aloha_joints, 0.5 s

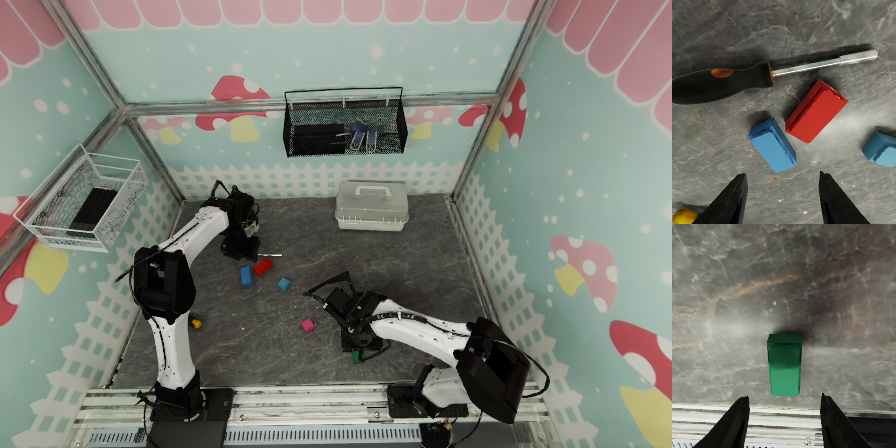R joints 52 79 47 -56 0 50, 132 -133 68, 2 3 -100, 3 -100 -3, 52. L joints -13 122 104 -71 0 0, 400 217 92, 0 0 -100, -19 -98 0, 50. Camera -100 -79 898, 62 0 -79, -1 -100 -1
[-0.224, 2.130, 1.807, -1.242, 0.007, -0.005, 0.55, 0.908, 1.379, 0.819, -0.971, -0.004, 0.880, 0.56]

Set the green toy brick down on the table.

[-0.224, 2.130, 1.807, -1.242, 0.007, -0.005, 0.55, 0.911, 1.390, 0.808, -0.964, -0.005, 0.883, 0.55]
